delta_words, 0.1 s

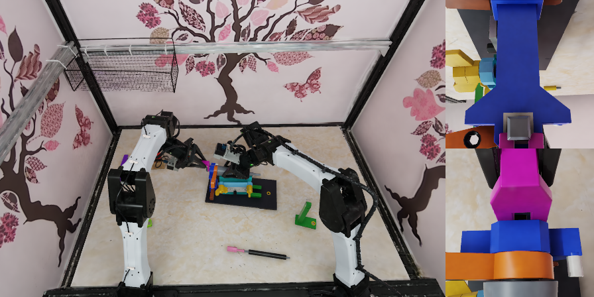R 10 753 517, -68 73 8, 12 1 99, 33. L -74 721 528, 74 67 -7, 11 -2 99, 13. Camera 894, 0 77 64, 100 0 0

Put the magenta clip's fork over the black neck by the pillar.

R tipaway 0 close 33 L right 1 down 6 tipaway 0 close 13
